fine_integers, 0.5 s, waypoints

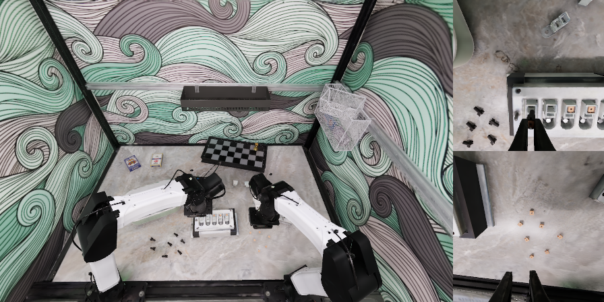R 201 -192 108, 2 12 -99, 6 -99 -12, 18. L 257 31 111, 24 2 -97, 6 -100 -1, 7. Camera -123 -65 854, 69 -1 -72, 0 -100 1
20149,-19230,10780,-30188,-895,-387,1808,25684,3150,11100,-31039,-959,-3741,716

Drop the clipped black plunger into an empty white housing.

19490,-20921,9400,-31381,202,20,1922,25611,3080,11100,-31043,-917,-3742,0
